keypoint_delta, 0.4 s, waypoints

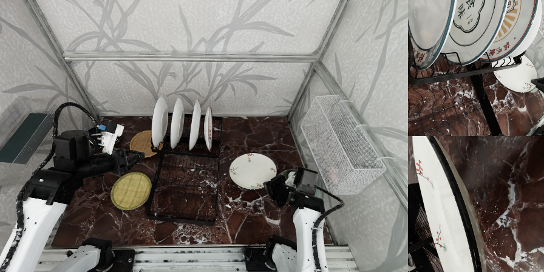R 256 741 353, -31 71 63, 40 70 -59, 5. L -204 543 357, 69 45 57, 72 -55 -42, 31. Camera 887, 1 78 63, 100 -1 0

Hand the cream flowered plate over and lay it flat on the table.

R492428463498514485497505492 L500530482506506485504527469
